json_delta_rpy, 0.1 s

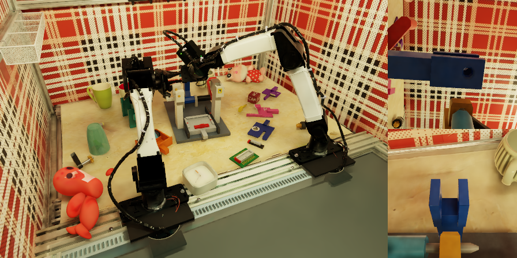R 460 2 177, 85 -12 -51, -14 -99 1, 49. L 487 47 165, 10 -99 5, 7 5 100, 31. Camera -517 394 640, 75 -32 -58, -39 -92 0

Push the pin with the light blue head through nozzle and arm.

{"right": {"grip": 0.07}, "left": {"position": {"x": -0.1, "y": -1.1, "z": -0.3}, "grip": 0.35}}
